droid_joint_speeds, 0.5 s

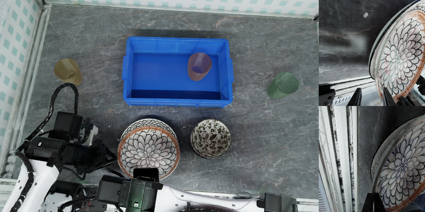R joints 84 115 97 -71 10 -10, 64 77 106, 16 0 -99, 98 8 16, 3. L joints -6 55 33 -65 34 -31, 121 199 89, -1 -56 -83, 42 -75 50, 25. Camera 74 53 846, 29 1 -96, 7 -100 1

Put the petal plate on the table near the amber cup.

[0.00, 0.00, 0.00, 0.00, 0.00, 0.00, 1.00, -0.19, 0.00, -0.15, 0.28, -0.03, -0.23, 0.74]
